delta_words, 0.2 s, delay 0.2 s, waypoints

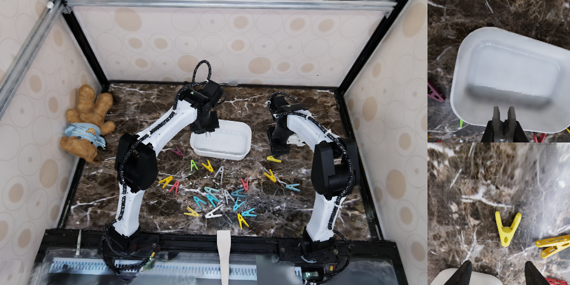R 243 890 485, 0 100 3, 7 3 -100, 58. L -21 818 530, 11 96 24, 98 -14 11, 16. Camera 961, 0 87 50, 100 0 0

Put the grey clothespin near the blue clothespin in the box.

R right 3 down 17 near 8 tipnear 2 cw 9 open 1 L right 16 down 87 away 39 tipaway 3 cw 8 tipleft 1 close 16
